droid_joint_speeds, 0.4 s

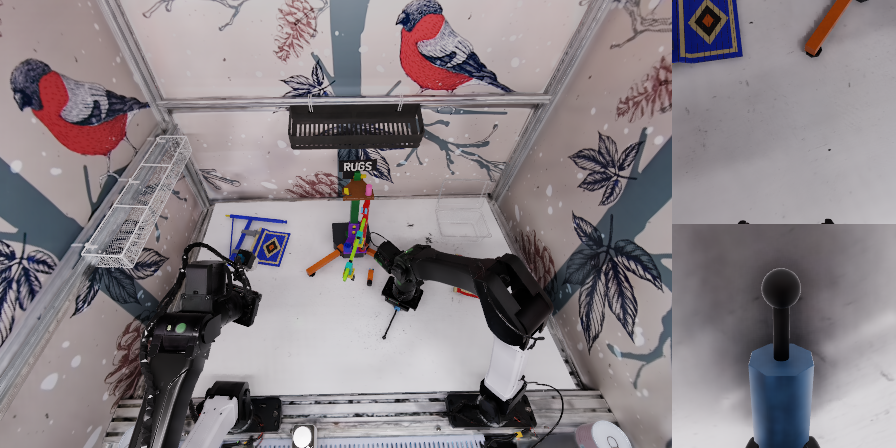R joints 35 108 69 -51 2 65, 272 -122 26, 1 -2 -100, -50 -86 2, 16. L joints -3 42 52 -60 11 13, 209 261 226, 62 -22 -76, -34 -94 -1, 27. Camera -126 65 876, 65 -1 -76, -2 -100 -1

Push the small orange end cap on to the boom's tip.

[-0.05, -0.37, -0.14, -0.07, 0.11, -0.27, 1.00, -1.27, -0.14, -0.18, 0.06, -0.91, -0.94, 0.70]
